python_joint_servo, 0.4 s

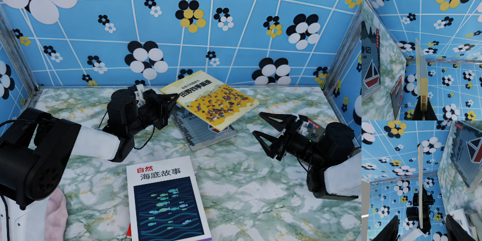R joints -6 102 30 71 -55 98, 393 -209 168, 67 75 -1, -12 9 -99, 62. L joints -24 118 63 53 21 -90, 491 20 179, 70 -71 -5, 5 -3 100, 4. Camera -101 12 716, 68 -1 -73, -1 -100 0
right.servo_j([-0.106, 1.783, 0.526, 1.239, -0.954, 1.710])
right.gripper.move(0.062)
left.servo_j([-0.413, 2.052, 1.100, 0.920, 0.368, -1.570])
left.gripper.move(0.004)

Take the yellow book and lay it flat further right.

right.servo_j([-0.106, 1.783, 0.523, 1.243, -0.954, 1.710])
left.servo_j([-0.415, 2.070, 1.095, 0.965, 0.364, -1.575])
left.gripper.move(0.000)
